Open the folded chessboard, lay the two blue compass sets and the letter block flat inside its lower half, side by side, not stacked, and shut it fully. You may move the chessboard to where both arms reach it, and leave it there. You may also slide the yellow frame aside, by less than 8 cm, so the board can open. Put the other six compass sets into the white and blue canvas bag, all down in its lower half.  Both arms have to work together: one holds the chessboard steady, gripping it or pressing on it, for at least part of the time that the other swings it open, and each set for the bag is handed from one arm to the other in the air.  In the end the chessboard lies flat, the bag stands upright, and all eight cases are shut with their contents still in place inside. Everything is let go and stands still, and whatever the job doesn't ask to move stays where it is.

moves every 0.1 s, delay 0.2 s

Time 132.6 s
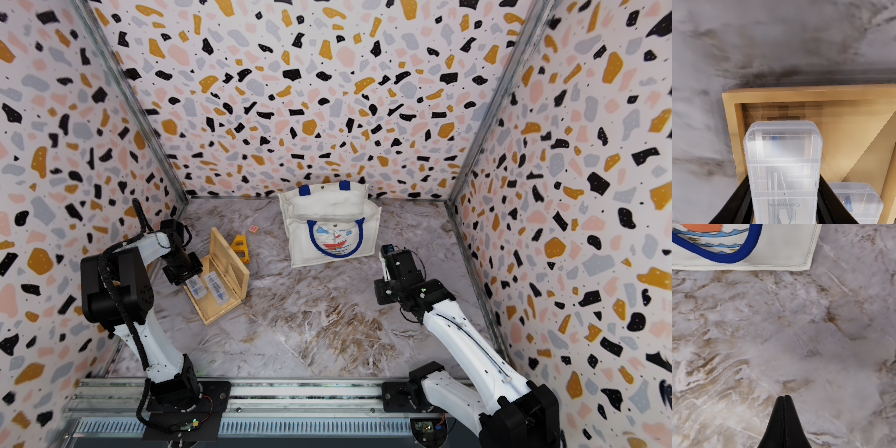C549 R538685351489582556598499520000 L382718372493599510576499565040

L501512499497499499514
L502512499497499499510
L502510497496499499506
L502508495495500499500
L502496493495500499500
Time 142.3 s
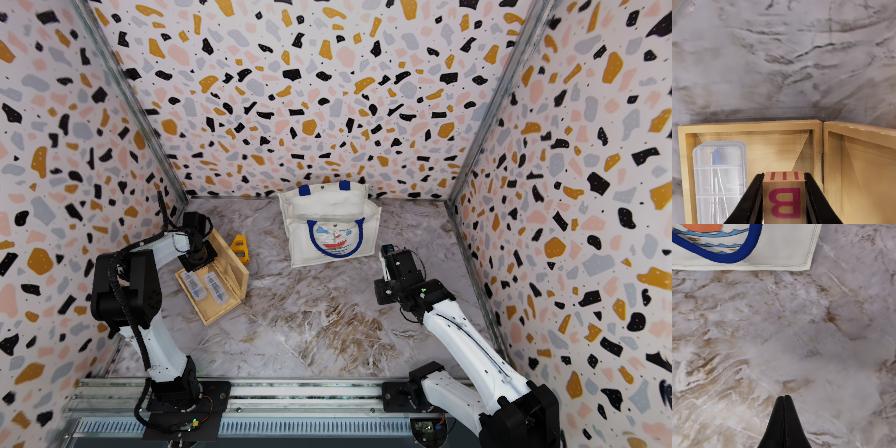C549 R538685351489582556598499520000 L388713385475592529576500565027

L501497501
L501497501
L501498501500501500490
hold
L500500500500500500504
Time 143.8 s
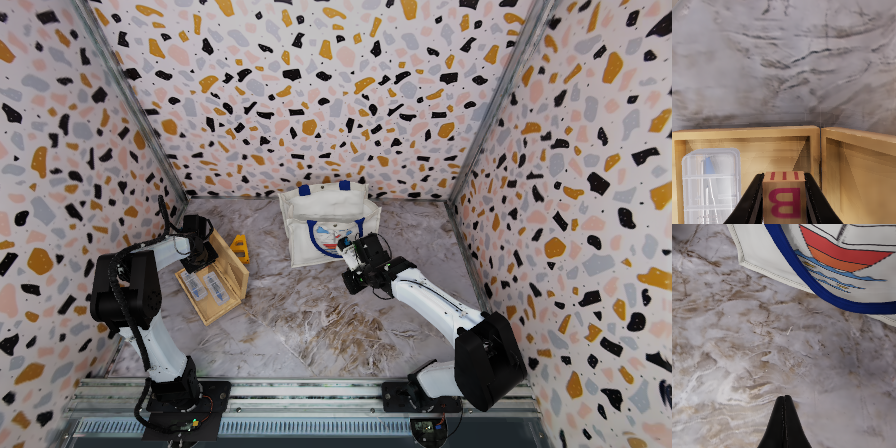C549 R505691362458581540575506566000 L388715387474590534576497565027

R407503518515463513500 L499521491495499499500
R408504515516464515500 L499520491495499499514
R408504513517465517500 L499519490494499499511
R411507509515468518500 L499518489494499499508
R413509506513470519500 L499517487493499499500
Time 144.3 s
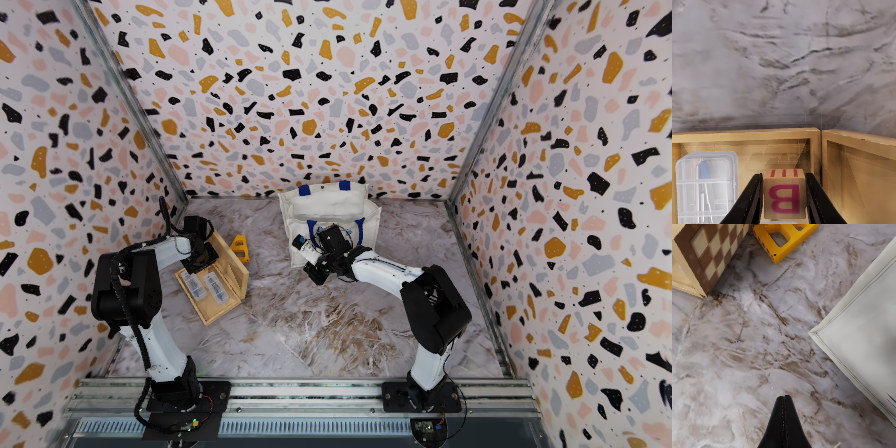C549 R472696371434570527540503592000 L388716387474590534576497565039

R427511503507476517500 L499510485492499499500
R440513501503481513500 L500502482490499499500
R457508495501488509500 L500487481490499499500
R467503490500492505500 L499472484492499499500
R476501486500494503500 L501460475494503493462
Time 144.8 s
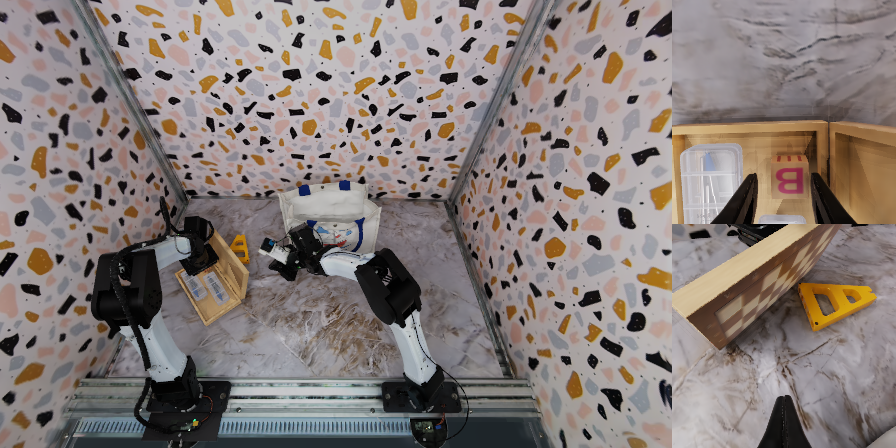C549 R446702375418556514516499599000 L388716384475592528576501566039

R481501487500495503500 L503456463494506487462
R489506490499496501500 L509474442494510478483
R494510493498497501500 L518492431494513471500
R495511494497498500500 L527514421495514468500
R495511493497498500500 L533525419495513467500
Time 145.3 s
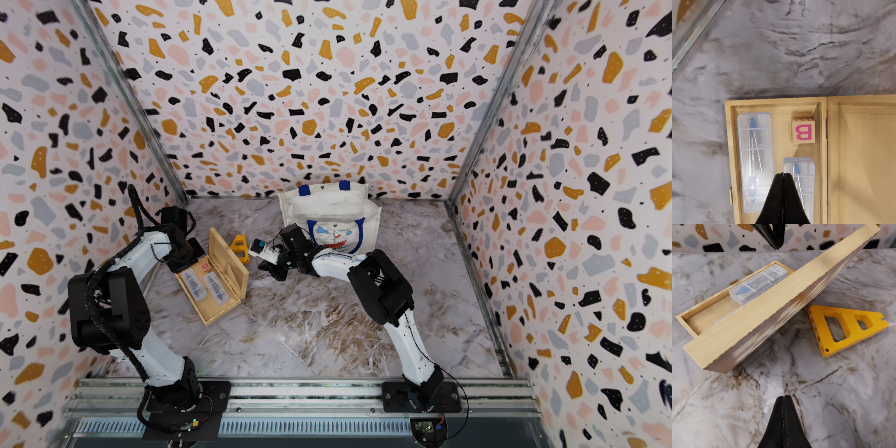C549 R441700373416554512512496599000 L386698373488594531577489563000

R495511494497498500500 L534528426497510470500
R495511494497498500500 L533526435500508474500
R495509494498498500500 L530525448500505479500
R496504495 L526525457499503483500
R497499497 L521520470498502487500
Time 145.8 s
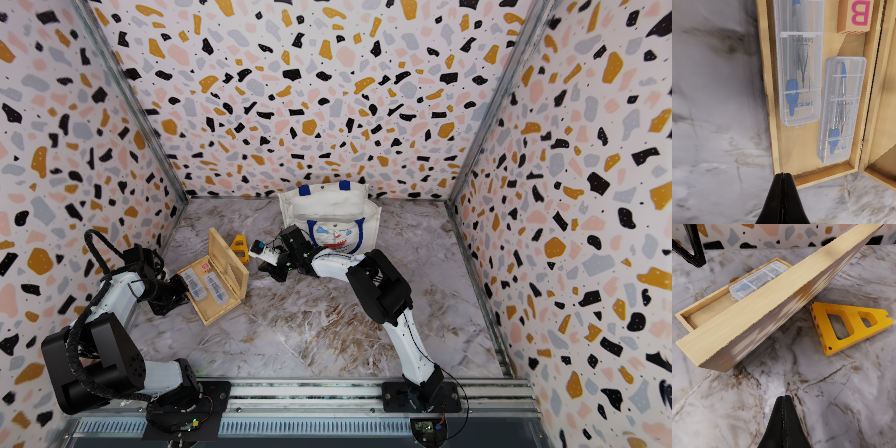C549 R441703372417555510511498599000 L392707343518594528572468561000

R498497499 L517516478498502490500
R500498501 L513510487499502492500
L511506492499502494500
L510505494499502494500
L510505495499502495500
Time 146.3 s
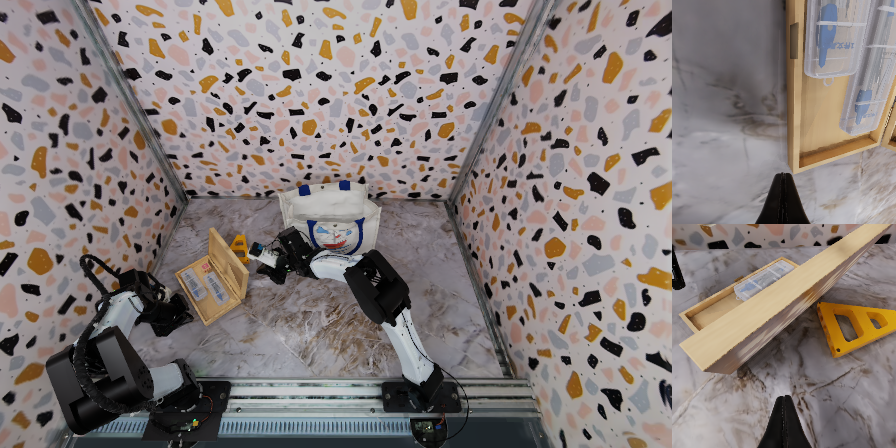C549 R440703371416554509510499599000 L395712336525593527569464562000

L510505495499502495500
L510505494499502495500
L508504495499502496500
L505502497499501497500
L503501499
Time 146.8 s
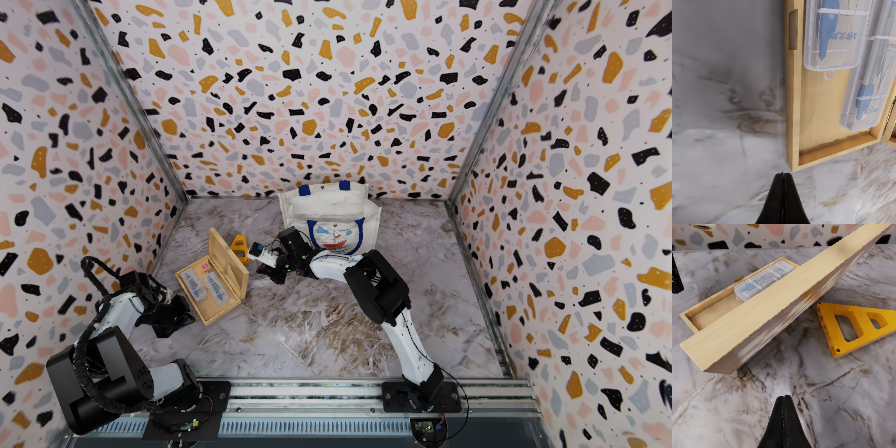C549 R440703371416554509510499599000 L397712335527592527569462561000

hold
L501501499
L500501499
L500502498
L500501499
hold
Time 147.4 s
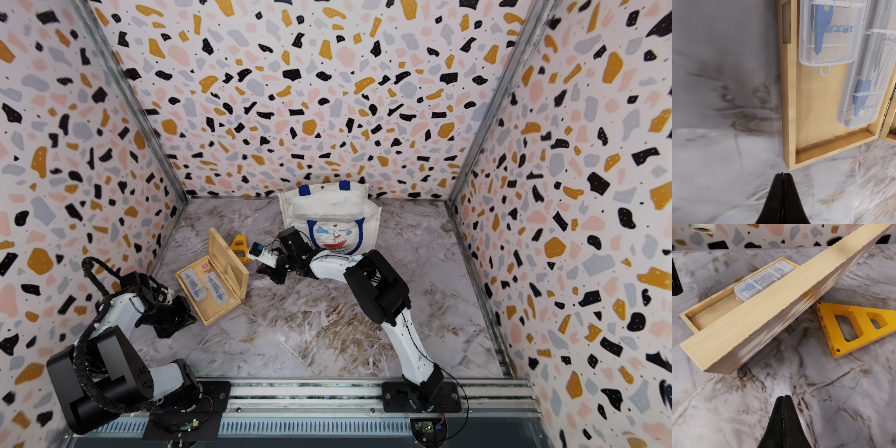C549 R440703371416554509510499599000 L398712335529592527569461561000

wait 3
L498508505502499501500
L496516510504499502500
R495496496 L498523509503499502500
R489493491499501499500 L499524509503499502500
R485490487 L501518509502499501500
R482488484 L504512507501500501500
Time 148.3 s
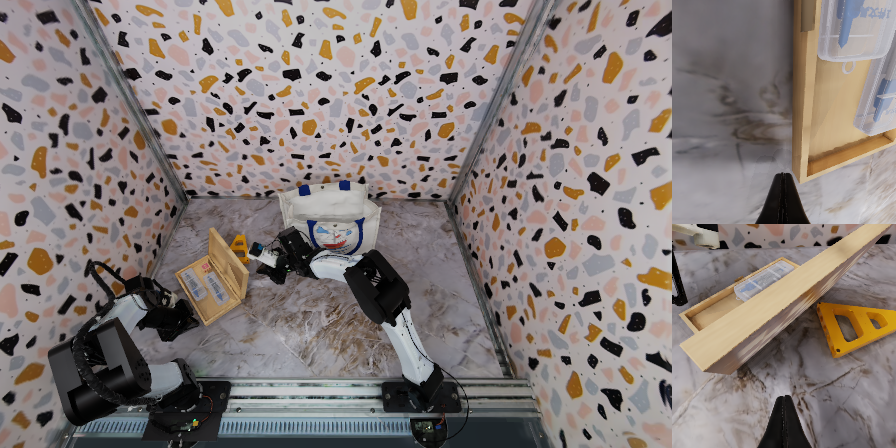C549 R439703371416554509510499599000 L398719334530592525568461562000

R480486482 L502506507
R480483482 L501504505
R477480482 L500504502
R475479481500503501500 L500504502
R472480478 L500504502
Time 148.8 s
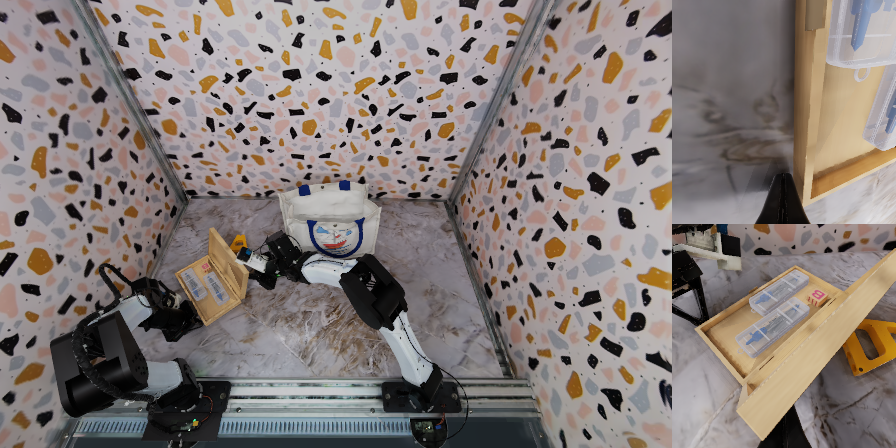C549 R432700364417555508510499600000 L399721336530592526569460561000

R470483475 L500504502
R468487472 L500504502
R467492472500500503500 L500504502
R469503475 L500504502
R471515477 L500504502
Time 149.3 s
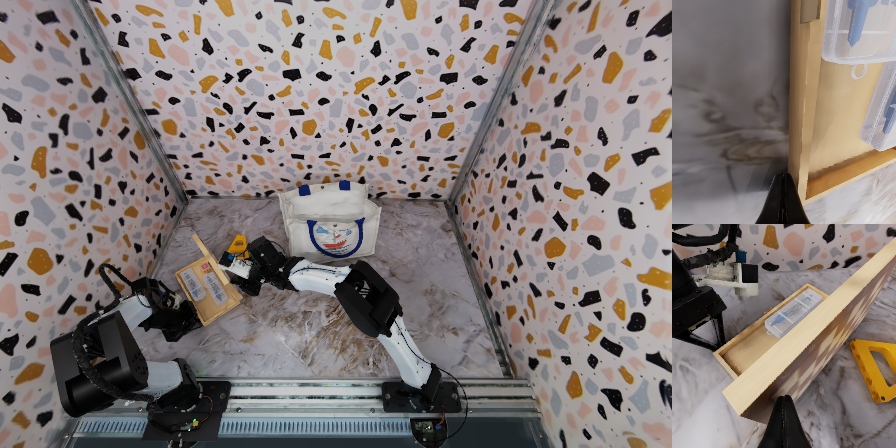C549 R421694356416553510511498599000 L399721336530592526568460561000

R474524481499501501500 L500496491497499499500
R476528483 L500488481494499497500
R479531485 L488474478492496505540
R481533487 L476460479491495513540
R485530491501501501500 L468450491493492524536
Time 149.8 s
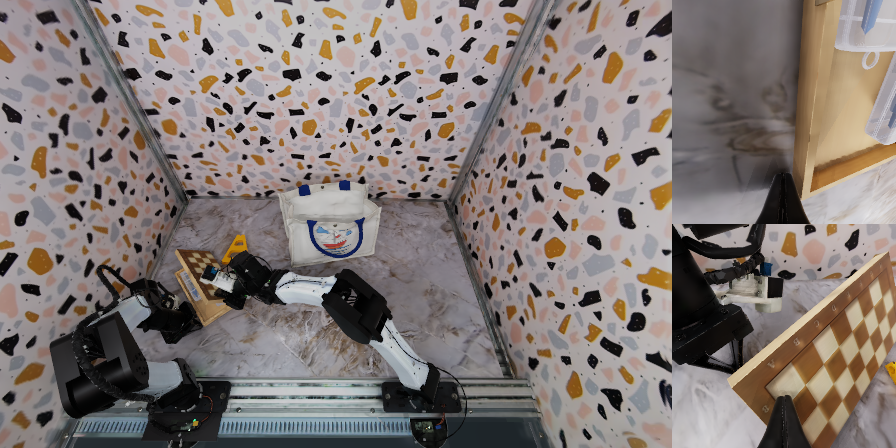C549 R412700347415552509509498600000 L399719332531592522566462565014

R488527494 L466449496492489530511
R493535497500501501500 L472455497491489529506
R496545498499501499500 L475458499492489528500
R498539498 L478464501495490524500
R501531497 L481467503497491521500
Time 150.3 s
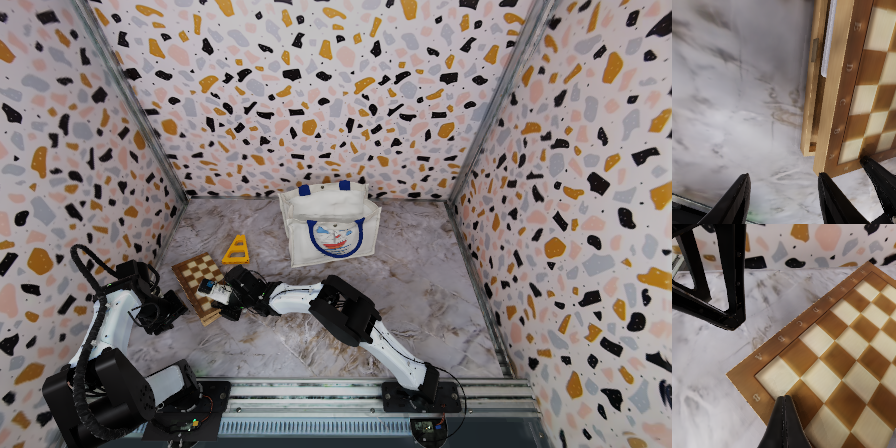C549 R408710345415551509509498600000 L390701333501598519570486570050

R504525496498501496500 L486474504500494515500
R504525496498501496500 L490479505502496511500
R507516494497501494500 L492487503502497507500
R509508492496500492500 L493490503502497506500
R516487496497499493540 L493490503502497505500
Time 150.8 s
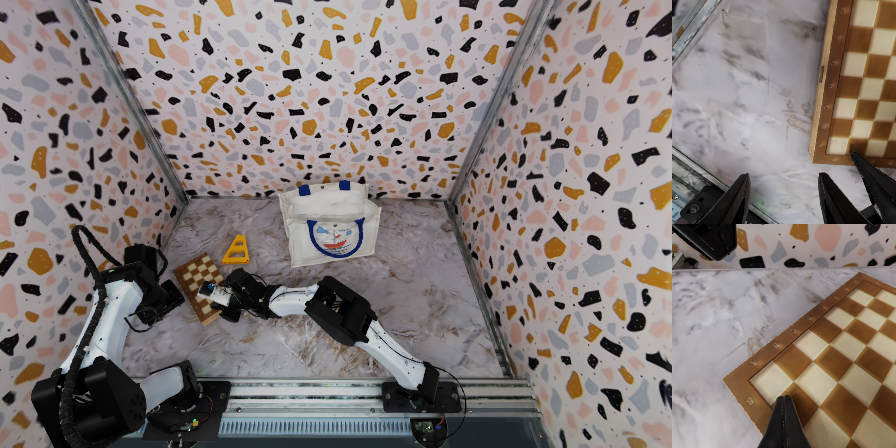C549 R407712345413549509509497600000 L387694334486598515569498572050

R522467500498498494540 L493490504503498505500
R542459514498497495536 L494490505503498504500
R556451528500496499511 L494491505503498504500
R565452542502498501506 L495492504503498504500
R566459545502499502500 L497495502502499503500
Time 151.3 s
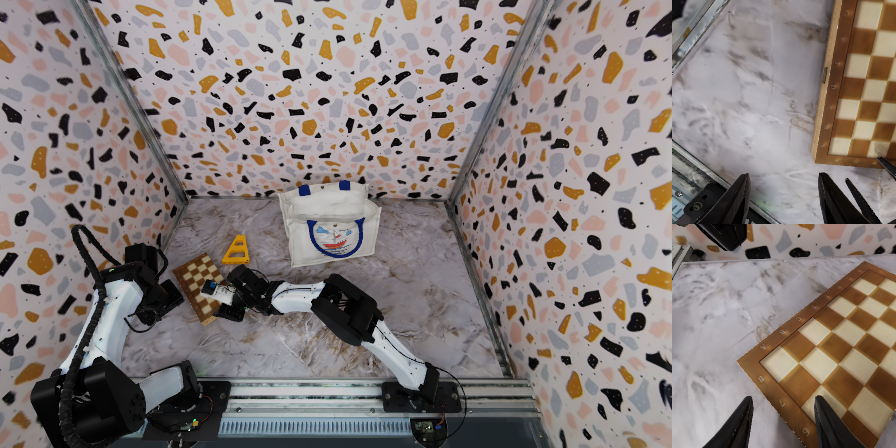C549 R416707346417555505507501600050 L387693334484598515568499573050

R554469532502498501500 L498497501
R544476520501497501500 L499498501
R529479510501497501500 L499499502
R520480505501497501500
R511481501502497502500
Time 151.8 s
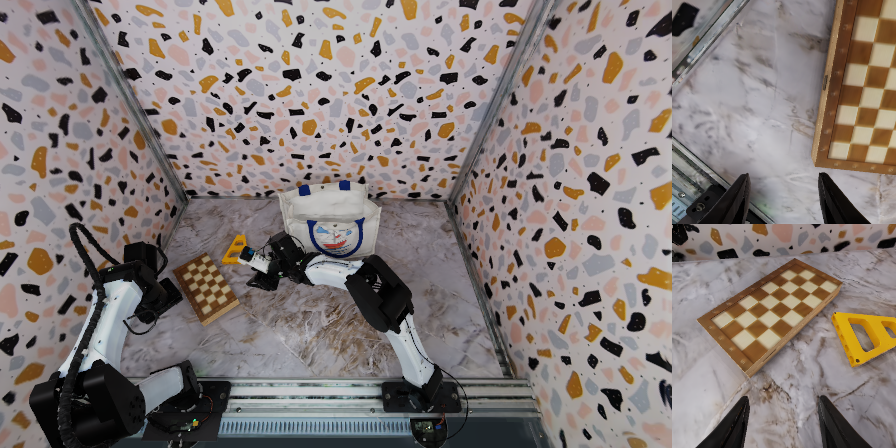C549 R438698365417555510512501599050 L386692334482597516567500574050

R507482498502497502500
R505482498502498502500
R505483498502499502500
R505482498502499502500
R505482498502499502500
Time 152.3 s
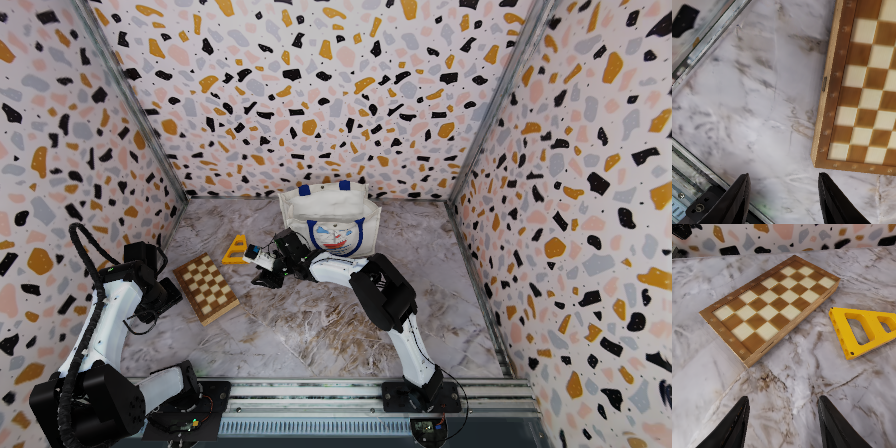C549 R440698365417556508510501599050 L386691335481597517567500574050

R503483499502499502500
R502489500
hold
R501505499
R500505499
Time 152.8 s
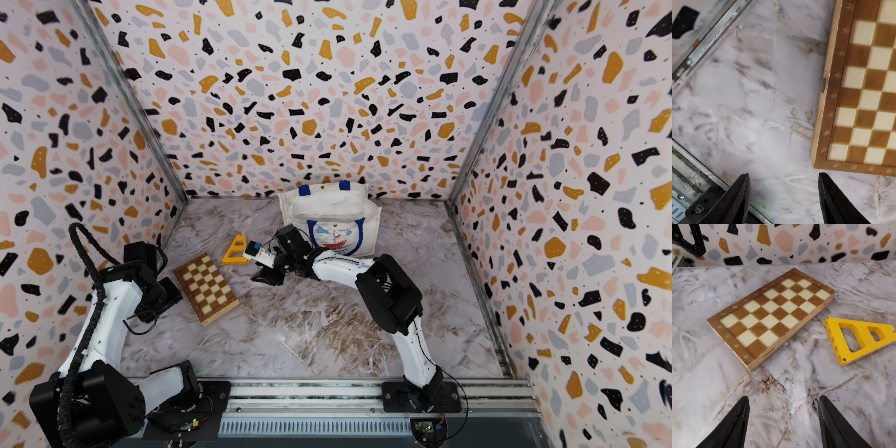C549 R440692365416553509509498600050 L386691335481597517567500574050

R500505500
R500504500
R500504500
R500503500
R500503500
R500503500
R500503500
R500503500
R500503501
R499502501
R499502501
R499502500
R499502500
R499502501
R499502501
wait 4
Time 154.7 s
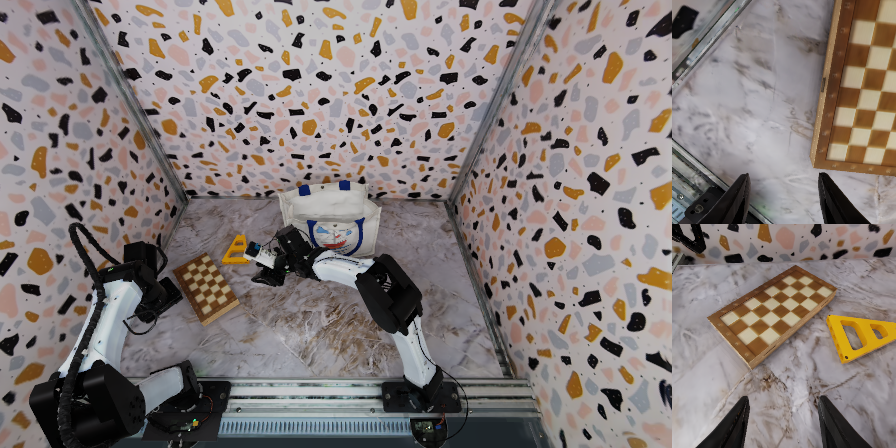C549 R441693364416554508509499600050 L386691335482597517567500574050

hold
R499498501
R500498501
R500498501
hold
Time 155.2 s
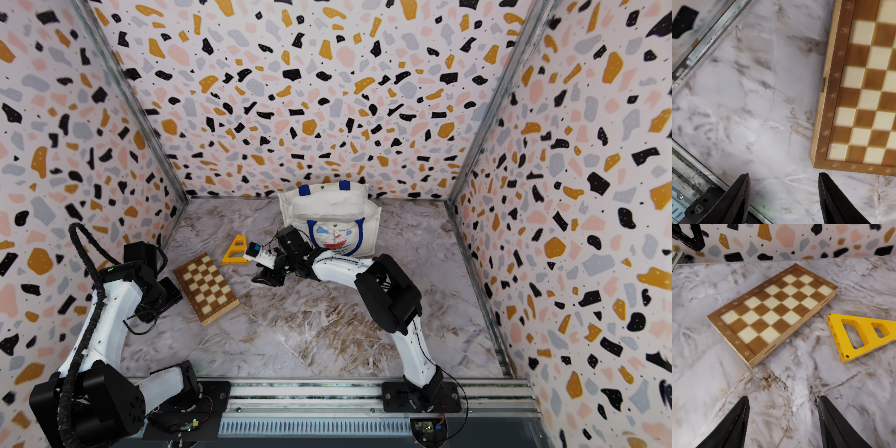C549 R441693364416554508509499600050 L386691335482597517567500574050

done
